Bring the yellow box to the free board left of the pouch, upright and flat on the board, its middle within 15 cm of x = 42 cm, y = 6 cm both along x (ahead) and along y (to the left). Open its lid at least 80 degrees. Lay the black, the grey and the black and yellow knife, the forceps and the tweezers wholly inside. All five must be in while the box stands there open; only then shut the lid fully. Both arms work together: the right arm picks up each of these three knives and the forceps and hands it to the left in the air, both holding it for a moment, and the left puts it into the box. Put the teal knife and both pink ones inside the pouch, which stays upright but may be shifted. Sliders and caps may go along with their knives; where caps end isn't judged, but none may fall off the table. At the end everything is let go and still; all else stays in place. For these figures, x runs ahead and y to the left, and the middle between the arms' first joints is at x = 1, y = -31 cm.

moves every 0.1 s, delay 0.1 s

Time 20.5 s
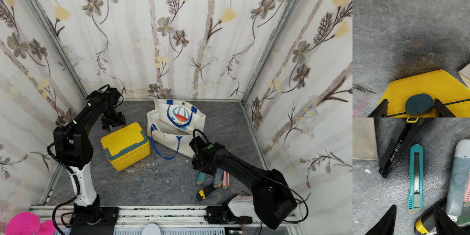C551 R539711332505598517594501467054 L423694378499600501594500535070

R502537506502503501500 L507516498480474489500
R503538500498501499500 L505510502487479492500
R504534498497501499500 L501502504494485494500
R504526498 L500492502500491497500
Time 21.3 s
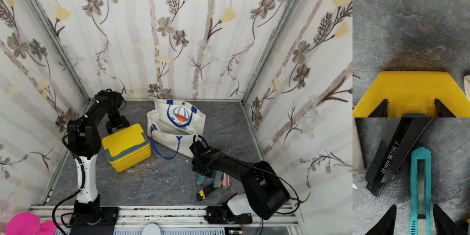C551 R540723333505598518594502465054 L427702375510597479585503553070

R506513492496501498500 L500485502505497498500
R506511492496501498460 L499483504505497498500
R506511492496501498460 L499482505506497499500
R505509493497500498465 L499482505506497499500
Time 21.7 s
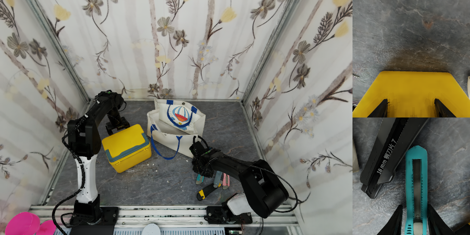C551 R540724333505598517593501465029 L427703374510597477585504553070

R505508493497500499472 L499482505506497498500
R505508493497500499472 L499483505506497499500
R505508493497501499472 L500486505505498499500
R504508493497500499490 L500492504504499500460
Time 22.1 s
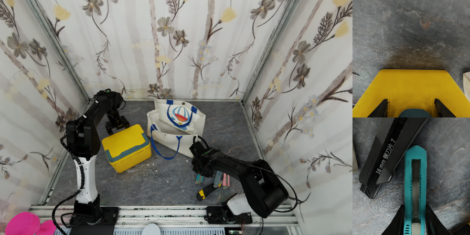C551 R540724333505598517593501464029 L428700374511597480584501554070

R505508493497500499490 L499498504502499500460
R505508493497500499490 L498502504501500500460
R505508493497500499490 L498502503501500501460
R505508493497500498490 L498502503501500501460
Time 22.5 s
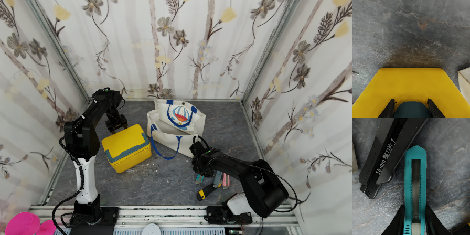C551 R540724333505598517593501464029 L428698375512598482584500555048

R504508493497500498490 L498502503501500501460
R509498486494499496490 L499502503
R514488480491498494490 L499502503
R514470482491492492490 L499501502
R513453485492486491490 L499501502
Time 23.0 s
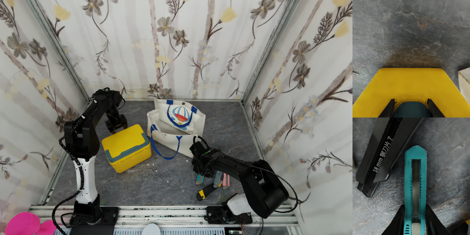C551 R542723331507599514594498465029 L428698375512598482584500555048

R506435500497481493490 L499501502
R504427509500478494490 L499501502
R504423513500477494490 L499501502
R506421515501476494490 L499501502
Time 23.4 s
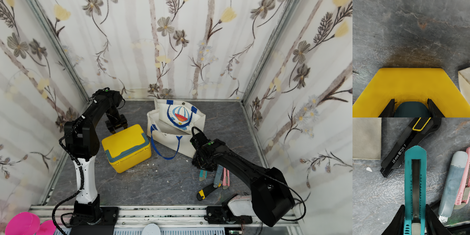C551 R541705333508599515598495480029 L428698375512598482584500555048

R505418517503475496490 L499501502
R504418518504474497490 L499501502
R498421521505473499490 L500501502
R492424523506472501490 L500501502
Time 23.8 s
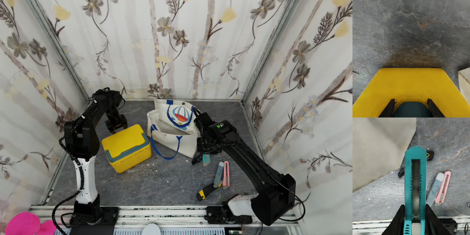C551 R539675344502597525600496504029 L428698375512598482584500555048

R478430530509470503490 L500501502
R467434536512468504490 L500501502
R452449544513467504490 L500501502
R442461550514467503490 L500501502
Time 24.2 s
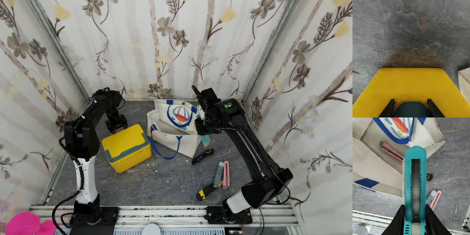C551 R532655356491593536596499527029 L428698375512598482584500555048

R439485546511469501490
R437500541509471500490
R452510528505478499490
R465510520504484500490
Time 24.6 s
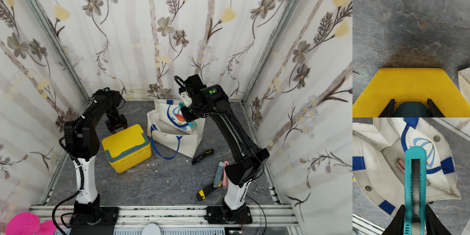C551 R516654371481590538585496552029 L428698375512598482584500555048

R480500511504490501490
R487491506505494503490
R489488503505496503490
R490488503505496504490
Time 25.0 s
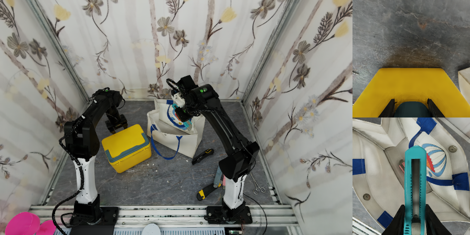C551 R511658374480591536581494559029 L428698375512598482584500555048

R490488503505496504490
R490488503505497503490
R492489502504498503490
R494491501503498502490
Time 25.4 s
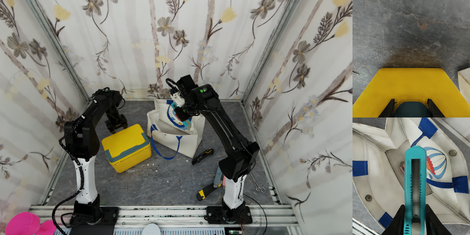C551 R510657374478590538580494560029 L428698375512598482584500555048

R498496501
hold
hold
hold
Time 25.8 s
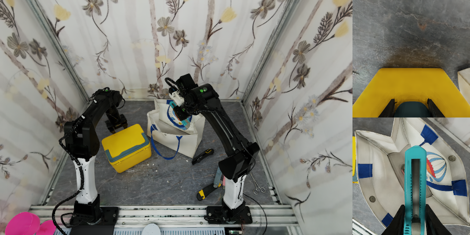C551 R508655375476589539579494561029 L428698375512598482584500555048

R495505504502493499490 L496497502502503502490
R488511508503486497490 L492492505505505505490
R482527513504475493490 L486486514508511507490
R479545516503468489490 L481481522511516508490
R482565516500464485490 L476477530514520509490
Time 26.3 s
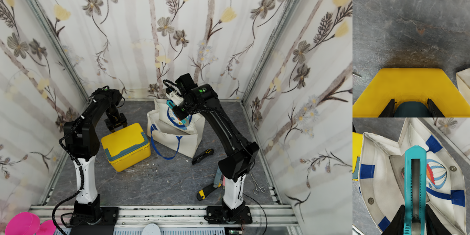C551 R505658378472588539566488574029 L426695379507599490586499551048

R487575516499462482490 L476479531513522508490
R495576511497469481490 L479481528513518507490
R502573507496476481490 L483481526513515506490
R504568504494486483490 L490478517516510507490
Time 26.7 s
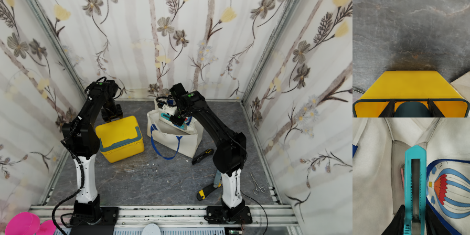C551 R502678381476593529540482590029 L420689389499600504592499540048

R504566503493494484490 L494472515521506508490
R500566502491500488490 L496461509528504510490
R499567500490503492490 L497450509536503514490
R501566497488507497490 L498443501540501517490
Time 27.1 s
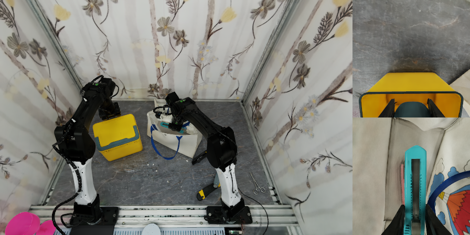C551 R501696383485597521530484594029 L418682389495598519593497537048

R503564494486510500490 L501440495543500518490
R505554492486511501490 L502440487544498517490
R507547490487510500490 L502440481544497517490
R510532490490508499490 L502443475544495516490
